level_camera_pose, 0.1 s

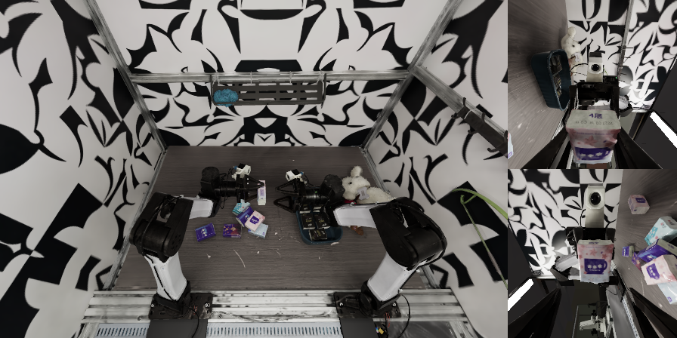R 85 607 363, -100 0 0, 0 100 0, 84. L 24 610 396, 100 0 0, 0 -100 2, 43. Camera 801, 0 78 63, 100 0 0
R521652341400500500500600500084 L506652349600500500500400502043

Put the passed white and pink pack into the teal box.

R521651341400500500500600501085 L506651349600500500500400501033
